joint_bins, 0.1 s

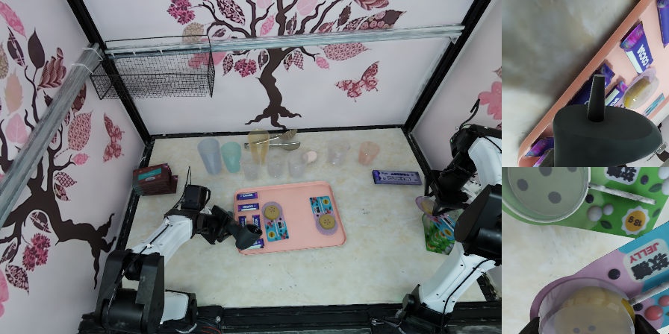R joints -22 110 99 -89 -2 74, 296 -418 147, -15 10 -98, -98 11 16, 63. L joints -8 78 36 -25 33 -64, 261 187 66, 27 -56 -78, 69 -45 57, 33. Camera -120 76 886, 60 5 -79, 2 -100 -5

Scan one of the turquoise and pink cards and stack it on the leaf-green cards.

127 128 129 128 128 130 162 128 128 128 128 128 128 0
